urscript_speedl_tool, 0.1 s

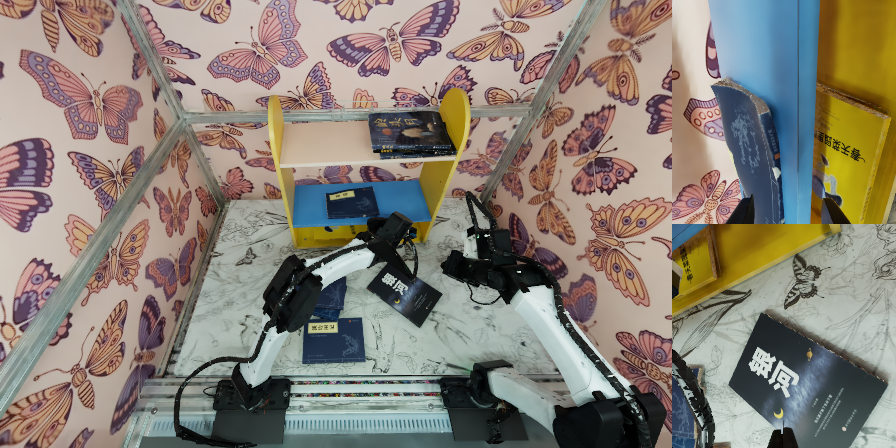R 295 684 411, -30 76 58, 87 46 -16, 0. L 117 711 584, -3 49 87, 0 87 -49, 36. Camera 883, -1 77 64, 100 2 0

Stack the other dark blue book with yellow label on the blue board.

speedl(in_tool([0.000, 0.000, 0.000, 0.00, 0.00, 0.00]), a=5) # right
rq_move(255) # right
speedl(in_tool([0.001, 0.000, 0.004, 0.00, 0.00, 0.00]), a=5) # left
rq_move(155) # left
